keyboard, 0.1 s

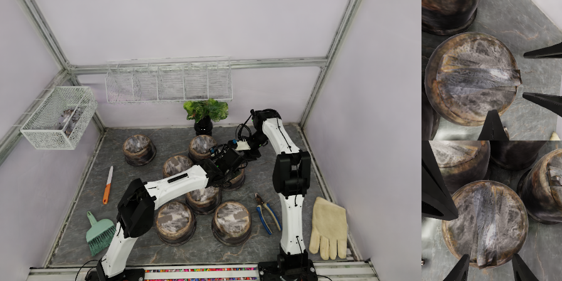R 107 768 561, -55 83 -10, -28 -7 96, 50. L 66 774 497, 27 77 58, 84 -48 26, 0. Camera 893, -2 76 65, 100 2 0

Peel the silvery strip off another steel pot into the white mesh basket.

R> d1 f6 s1 L> d1 f4
